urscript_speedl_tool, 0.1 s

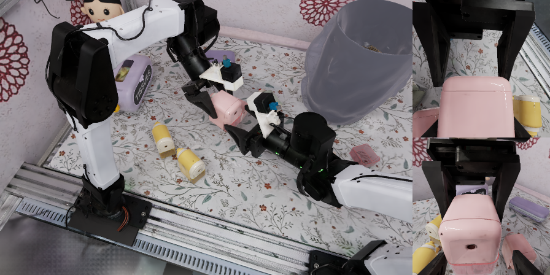R 71 514 370, -70 19 69, 69 -3 72, 72. L 26 503 402, 49 73 -48, -68 -2 -73, 55. Camera 695, -2 85 53, 100 2 0

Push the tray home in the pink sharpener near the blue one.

speedl(in_tool([-0.005, 0.005, -0.008, -0.02, 0.00, 0.02]), a=5) # right
rq_move(51) # right
speedl(in_tool([0.008, 0.003, 0.010, -0.05, -0.02, 0.04]), a=5) # left
rq_move(171) # left
